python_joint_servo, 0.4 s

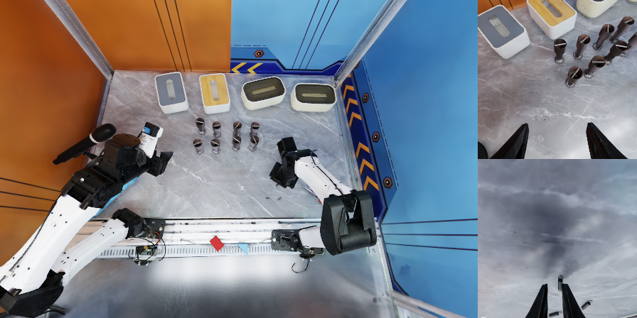R joints 17 93 51 -51 -4 42, 230 -224 25, -6 5 -100, -43 -90 -2, 16. L joints -24 50 51 -46 -3 -3, 242 206 215, 66 -24 -71, -34 -94 1, 60. Camera 15 -35 849, 34 -2 -94, 9 -99 5
right.servo_j([0.302, 1.630, 0.888, -0.882, -0.076, 0.739])
right.gripper.move(0.016)
left.servo_j([-0.416, 0.864, 0.882, -0.805, -0.046, -0.058])
left.gripper.move(0.060)

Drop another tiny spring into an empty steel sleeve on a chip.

right.servo_j([0.297, 1.626, 0.898, -0.931, -0.082, 0.742])
